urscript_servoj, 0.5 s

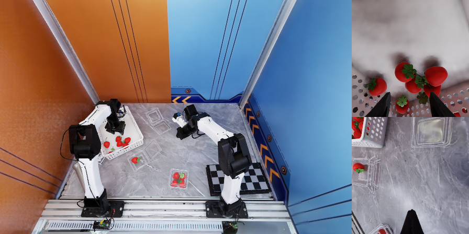R joints 24 107 83 -45 -27 -8, 365 -69 130, 12 54 -83, 62 -69 -36, 0. L joints 0 124 106 -74 -4 4, 412 316 89, -3 7 -100, -8 -99 -6, 54. Camera -132 -66 892, 65 1 -76, 1 -100 -1
servoj([0.4125, 1.8719, 1.4518, -0.7854, -0.4696, -0.1425]) # right
rq_move(255) # right
servoj([0.0036, 2.1693, 1.8521, -1.2922, -0.0647, 0.0617]) # left
rq_move(109) # left

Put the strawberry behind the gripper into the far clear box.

rq_move(253) # right
servoj([0.0140, 2.1919, 1.8943, -1.3262, -0.0864, 0.1200]) # left
rq_move(107) # left
